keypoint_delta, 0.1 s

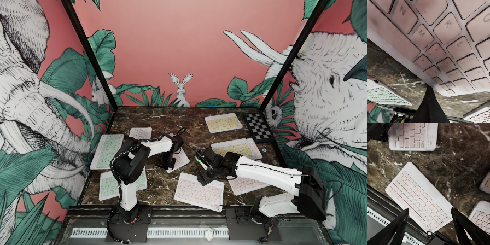R 118 771 292, -25 95 17, 83 13 54, 79. L -103 855 364, -21 97 -12, 96 18 -24, 0. Camera 869, 1 77 64, 100 -1 0

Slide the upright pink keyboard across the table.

R495496510493498523521506481 L533500515509499494509501494
